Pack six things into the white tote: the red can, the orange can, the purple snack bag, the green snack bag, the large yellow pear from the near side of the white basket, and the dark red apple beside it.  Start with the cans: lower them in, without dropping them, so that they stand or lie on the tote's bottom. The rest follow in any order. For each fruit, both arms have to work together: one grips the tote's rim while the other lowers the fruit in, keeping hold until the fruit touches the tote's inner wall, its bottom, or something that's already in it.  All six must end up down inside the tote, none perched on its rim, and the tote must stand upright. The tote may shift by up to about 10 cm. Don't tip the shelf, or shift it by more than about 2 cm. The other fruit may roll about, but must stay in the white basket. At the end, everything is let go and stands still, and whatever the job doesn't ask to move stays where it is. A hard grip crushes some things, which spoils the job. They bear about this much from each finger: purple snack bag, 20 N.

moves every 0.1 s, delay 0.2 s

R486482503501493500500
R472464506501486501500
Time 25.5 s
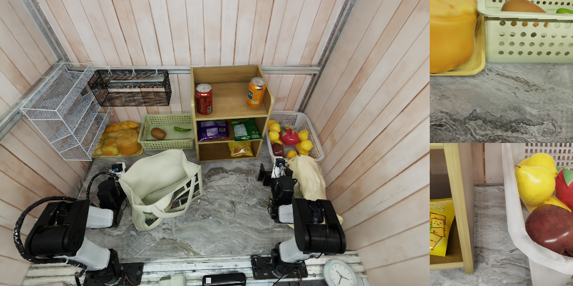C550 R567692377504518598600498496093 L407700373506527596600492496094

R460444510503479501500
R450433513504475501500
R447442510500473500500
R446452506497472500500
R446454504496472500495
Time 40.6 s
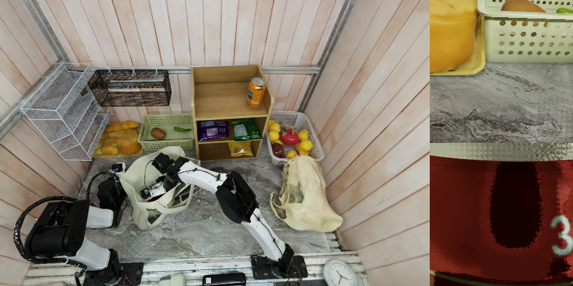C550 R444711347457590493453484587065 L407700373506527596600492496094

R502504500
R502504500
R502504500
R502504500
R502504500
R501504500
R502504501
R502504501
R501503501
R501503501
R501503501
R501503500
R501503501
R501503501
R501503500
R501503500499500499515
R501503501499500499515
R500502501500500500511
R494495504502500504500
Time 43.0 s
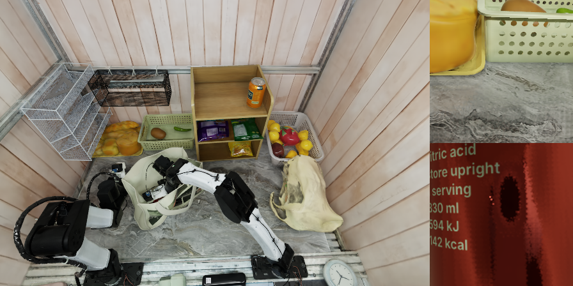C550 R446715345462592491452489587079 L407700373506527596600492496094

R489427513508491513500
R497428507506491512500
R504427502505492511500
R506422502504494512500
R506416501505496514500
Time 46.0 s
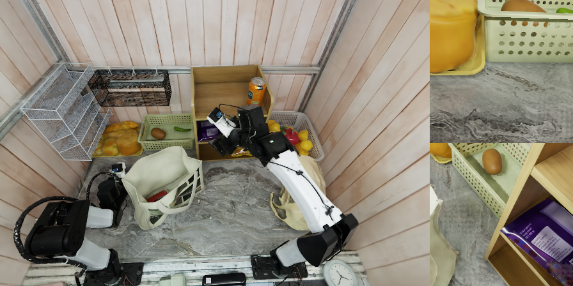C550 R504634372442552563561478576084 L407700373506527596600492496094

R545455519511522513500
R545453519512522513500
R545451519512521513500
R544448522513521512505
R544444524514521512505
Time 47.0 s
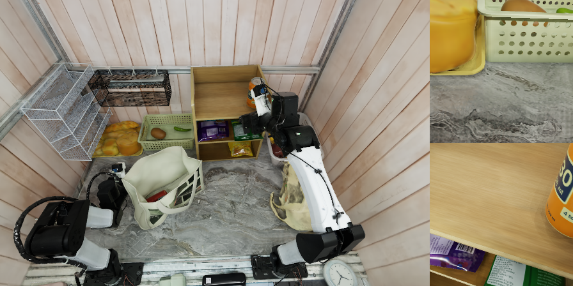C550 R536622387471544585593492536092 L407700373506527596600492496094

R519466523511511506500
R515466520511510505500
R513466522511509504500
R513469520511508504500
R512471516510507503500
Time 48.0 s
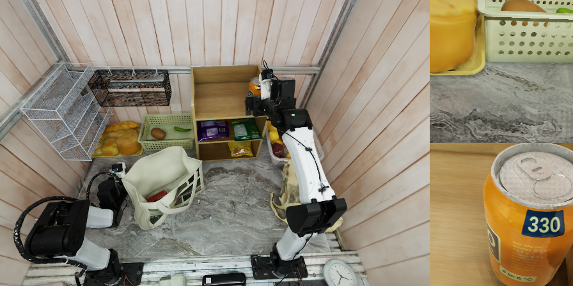C550 R542620403483543589598499519092 L407700373506527596600492496094

R510470509510505502500
R509471506510504502500
R508472503510504501500
R508472503510503501500
R508472503510503501500
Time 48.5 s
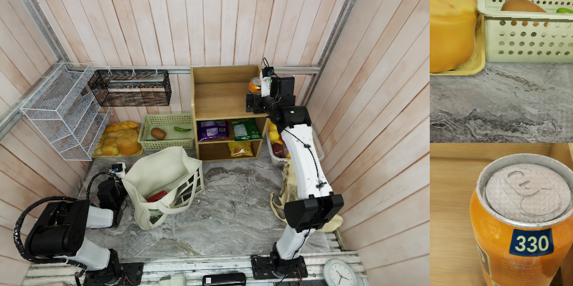C550 R543620406485543589599500516092 L407700373506527596600492496094

R508472503510503501500
R507474503510503501500
R504479503509502501500
R502484502507501501500
R501489501505500501500
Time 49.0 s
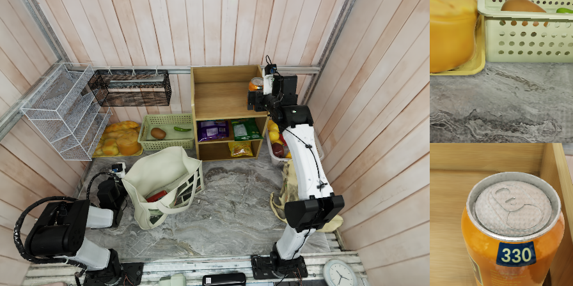C550 R545616406487539591599500514092 L407700373506527596600492496094

R500493499
R500496498
R499499497
R499500497
R499500497
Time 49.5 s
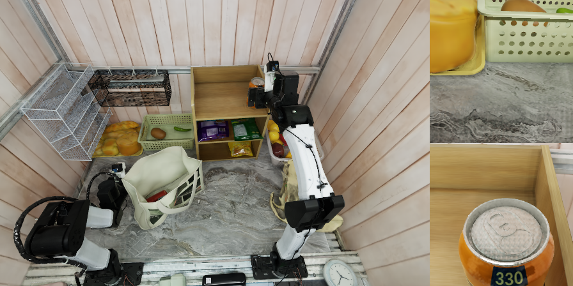C550 R545613407488534593599500513092 L407700373506527596600492496094

R499501497
R499502498
R500503499
R500502500
R500502500
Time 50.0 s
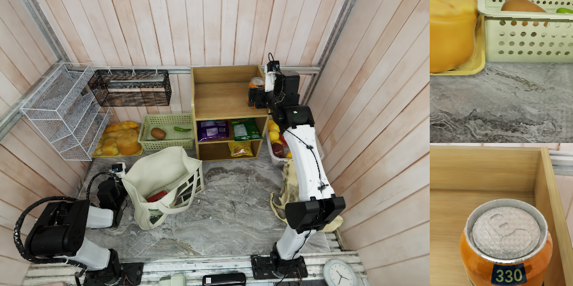C550 R545612407488533593599500513092 L407700373506527596600492496094

R500502500
R500502500
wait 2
R500502500
hold
R499505512
R499507522
R498509528
R497511530
R497511526
R497505522
R498502518
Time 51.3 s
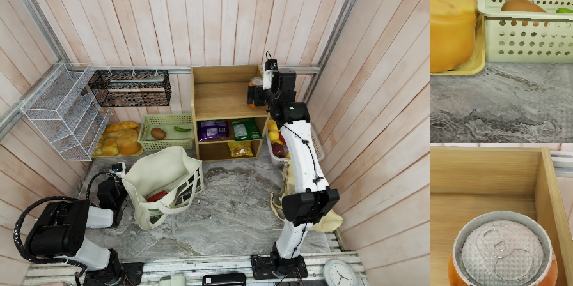C550 R545615413488534593599500513092 L407700373506527596600492496094

R498503516
R498506515
R497508516
R497509516
R497509514
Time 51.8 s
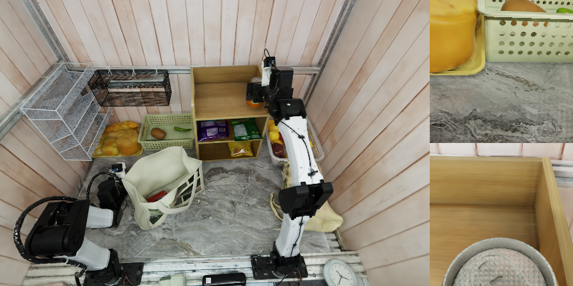C550 R545614418488533594599500512092 L407700373506527596600492496094

R497509510498499500493
R498507508498499500493
R498506506498499500486
R498506506498499500486
R498508506498499500486
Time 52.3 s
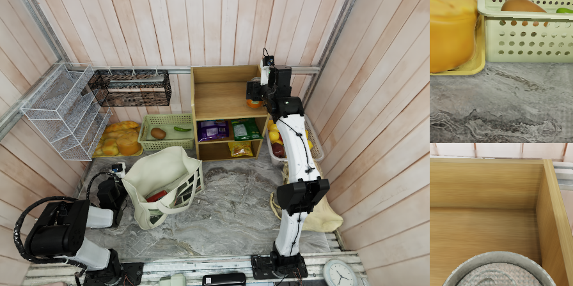C550 R545615420488533594599500512084 L407700373506527596600492496094

R498509507498499500486
R499509506498500499486
R500508505498501499486
R501508504498501499493
R500508503498501499493
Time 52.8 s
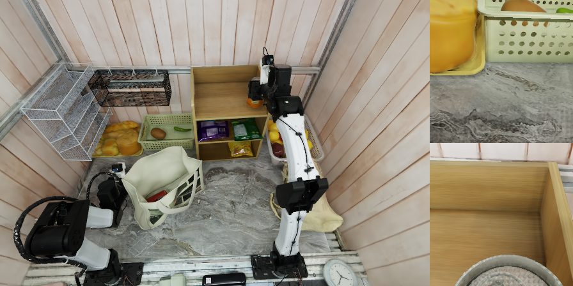C550 R544615421487533594599500514065 L407701373506527596600492496094

R500507502498501499493
R500508502
R501507502
R501507502
R501507502
R500507501
R500507501
R501507501
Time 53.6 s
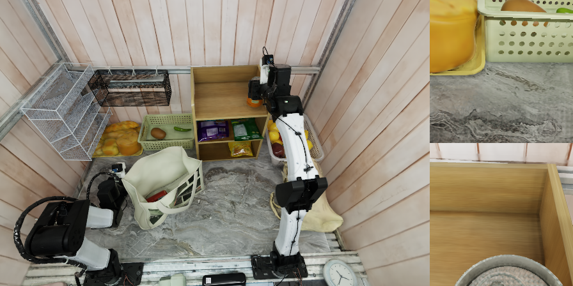C550 R544615421487532594599500514065 L407701373506527596600492496094

R501507501
R501507500
R500507500
R500506500
R500506500
R500506500
R500506500
R501492488
R502479476
R502475463498499500490
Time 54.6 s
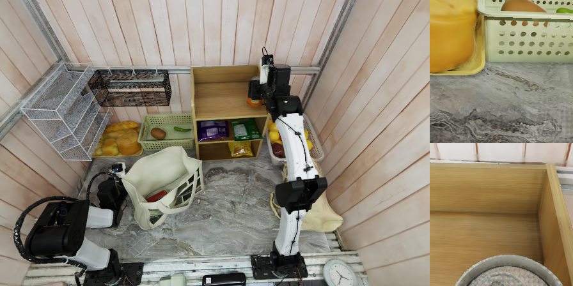C550 R544615422488532594599500513065 L407701373506527596600492496094

R501472451
R489471448502494498490
R478471446503490496490
R465471451505486495490
R455470455507483495490
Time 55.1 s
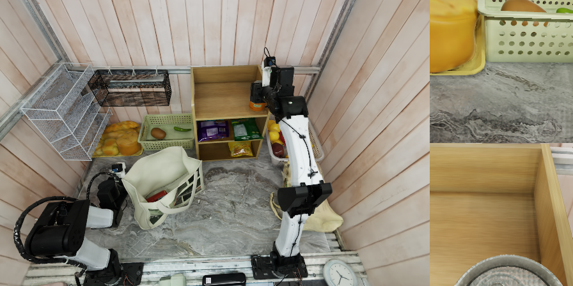C550 R545615413489539592599499512066 L407701373506527596600492496094

R452471457508482495490
R451471458508481495490
R452471458508481496490
R453472459508481497490
R454471458508480497490
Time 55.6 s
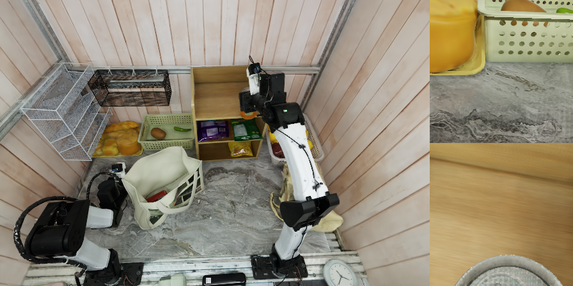C550 R531614402480541589596490526065 L407701373506527596600492496094

R454471457508480497490
R454470457508480498490
R454467458509480499490
R458449462516480502490
R472435475521485507490
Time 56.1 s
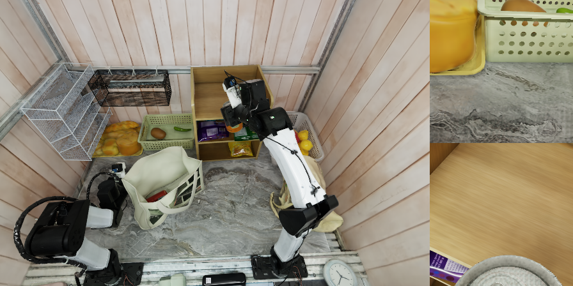C550 R514623390468553579586482547065 L407701373506527596600492496094

R484430485523490510490
R494428491523494512490
R496428493523496513490
R498428493523496514490
R498428493523496514490
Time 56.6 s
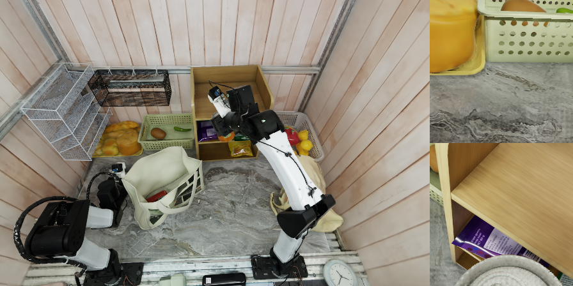C550 R505626383463559572579479558065 L407701373506527596600492496094

R486430486522492512490
R473438481522486509490
R462451479519482505490
R455470481516478501490
R455482485514476499490
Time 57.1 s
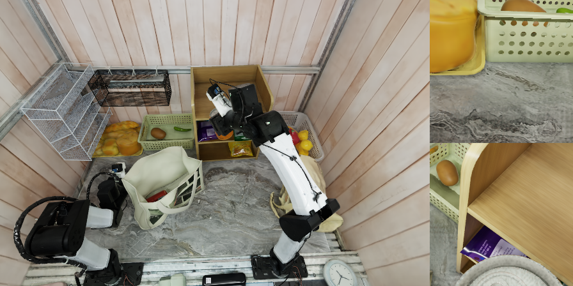C550 R502619379456553573574476563065 L407701373506527596600492496094

R456490489513475497490
R455498491511475496490
R452505492510474495490
R449510492508473494490
R450511491508473494490
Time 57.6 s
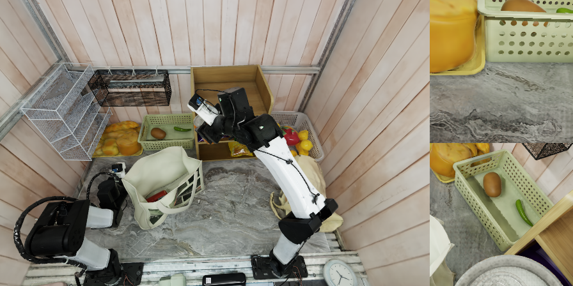C550 R489620370440553560551467579065 L407701373506527596600492496094

R451507489508473494490
R453504486509473495490
R453503484509473496490
R456507481508473495490
R457511479507472495490
